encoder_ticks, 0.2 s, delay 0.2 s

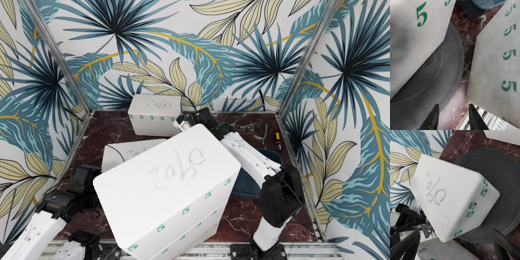R joints 32 99 86 -40 -38 14, 319 15 224, 7 77 -63, 54 -56 -63, 94. L joints -15 41 37 -56 32 17, 150 169 154, 25 -62 -74, -71 -64 30, 35. Camera -109 -55 877, 63 -1 -78, 0 -100 2
2411,3169,3026,1592,1621,2209,94,1874,2519,2475,1412,2409,2241,35

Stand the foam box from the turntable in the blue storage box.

2424,3203,3027,1613,1619,2274,94,1986,2575,2690,1213,2451,2249,64
